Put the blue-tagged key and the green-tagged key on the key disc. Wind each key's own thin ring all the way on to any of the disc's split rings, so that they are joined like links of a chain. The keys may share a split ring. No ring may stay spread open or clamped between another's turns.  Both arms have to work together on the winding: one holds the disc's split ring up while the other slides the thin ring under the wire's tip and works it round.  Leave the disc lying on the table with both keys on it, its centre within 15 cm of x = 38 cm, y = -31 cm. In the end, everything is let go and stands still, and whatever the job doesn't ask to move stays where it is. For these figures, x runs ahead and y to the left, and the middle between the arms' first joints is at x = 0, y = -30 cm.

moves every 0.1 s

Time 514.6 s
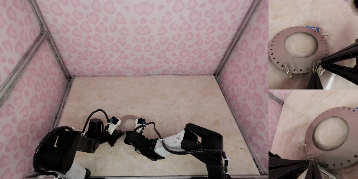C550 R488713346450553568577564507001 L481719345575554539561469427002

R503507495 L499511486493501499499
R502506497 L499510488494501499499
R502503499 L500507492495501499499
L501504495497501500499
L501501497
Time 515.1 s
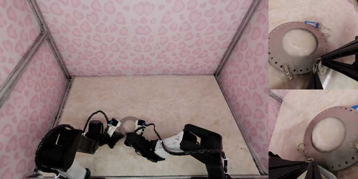C550 R488715345450554568578563507001 L481721342575555536560465428002

L500501498
hold
R500499502
R500499502
hold
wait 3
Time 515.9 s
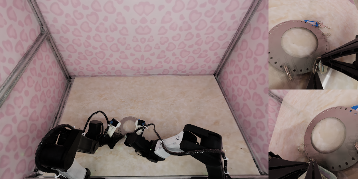C550 R488715345450554567578563508001 L481722342575556535560464428002

hold
L501498501
L501498501
L501498501
L500498502
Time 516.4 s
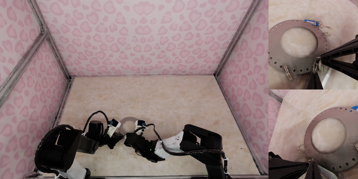C550 R488715344450554567578563508001 L481722342575556535560464428002

L500498502
R499500499 L500498502
R499501498 L501498502
R499502497 L500498502
R500503497 L500498502
R500503498 L500498502
R500503498 L500499502
R500503498 L500499502
R500503499 L500499502
R500503498
R500503498
R500503499
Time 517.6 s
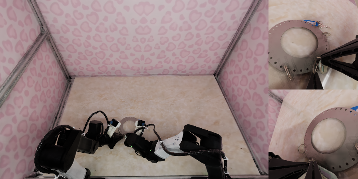C550 R488715344450553568578563508001 L481722342575556535560464428002

R501503499
R501503499
R501503498
R501502498
R501503499
R501502499
R501502499
R501502499
R501502499
R501502499
R501502499
R501502499
R500502498
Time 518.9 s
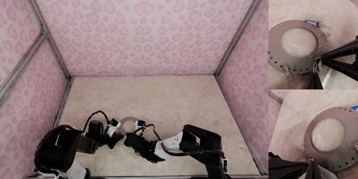C550 R488715344450553568577563507001 L481721342575556535560465428002

R500502498
hold
L500501498
L500502498
L500502498
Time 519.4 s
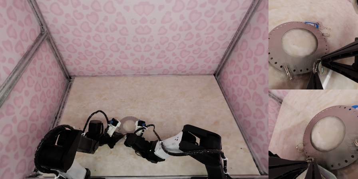C550 R488715344450553568577563507001 L481721342575555536560465428002

L500501498499500500514
L500501498499500500508
L499502498499499500505
R499497501 L498504499
R499496501 L497505498498498501500
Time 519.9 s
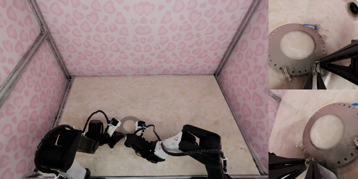C550 R489716344451555568578562507001 L481720343577553536558465427009

R499496501 L497505498497498502500
R499497501 L497505498497498502500
R499497501 L498506497497499502500
R499497501 L499506498
R499497501 L500505498
R499497501 L500505498
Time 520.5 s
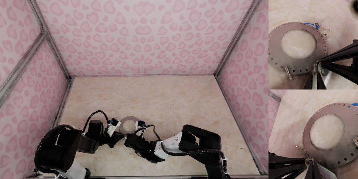C550 R489716344451555568578562507001 L481720343576555536560465428009

R499497501 L501505498
R499497501 L501504498
R499497500 L501503498
R499497500 L501502499
R499497501 L501502499
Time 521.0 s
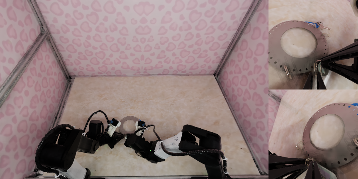C550 R489716344451555568578562507001 L481721342575555535560464428009

R499497501 L500502499
R499497501
R499497500
R499497500
R499497500
R499497500
R499497501
R499497500
R499497500
R499497500
R499498500
R499498500
R499498501
R499498501
R499498500
R499498501
R499498501
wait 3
L501500500497502505505
